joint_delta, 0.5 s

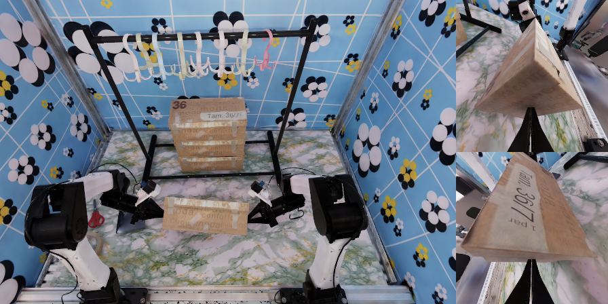R joints 8 109 56 -56 -67 -71, 233 -118 86, -25 89 -37, 80 -3 -60, 0. L joints 5 103 57 -69 62 96, 240 177 114, -13 -90 -42, -94 -3 34, 0. Camera -118 -51 879, 64 1 -77, 0 -100 -1

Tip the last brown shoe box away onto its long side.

R525649608323395448500 L478646594347501483500
